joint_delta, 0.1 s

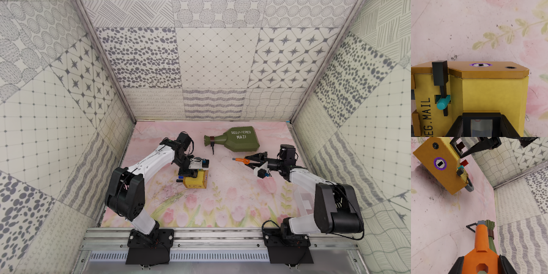R joints -1 82 37 7 -70 -98, 305 -152 164, 30 93 -22, 53 3 85, 33. L joints -24 93 70 -58 23 71, 263 114 118, -4 -44 -90, -99 12 -2, 34. Camera -128 62 882, 63 0 -77, 0 -100 0

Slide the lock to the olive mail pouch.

R500500500500500500467 L591514492411610710466
